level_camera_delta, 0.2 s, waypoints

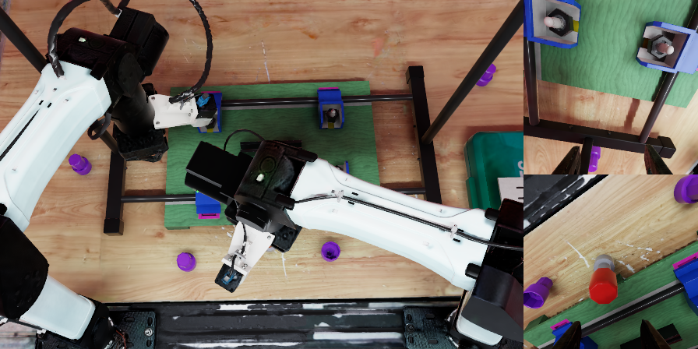R -16 724 162, -4 100 2, -86 -5 51, 50. L -201 712 299, 0 100 0, 24 0 -97, 49. Camera 846, -3 95 32, 100 3 0

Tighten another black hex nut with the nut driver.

R504509495497498496499 L499501500500500500501
